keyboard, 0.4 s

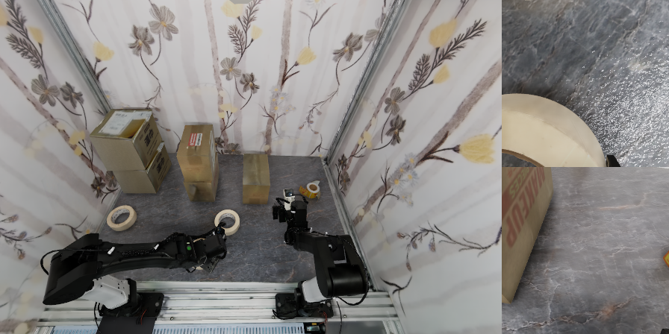R 186 804 491, -9 48 87, 99 -7 14, 95. L -129 840 263, 16 95 28, 86 0 -51, 24. Camera 883, 2 75 67, 100 -3 0

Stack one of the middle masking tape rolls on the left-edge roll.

L> a50 r9 w20 i2 q8 j5 x24
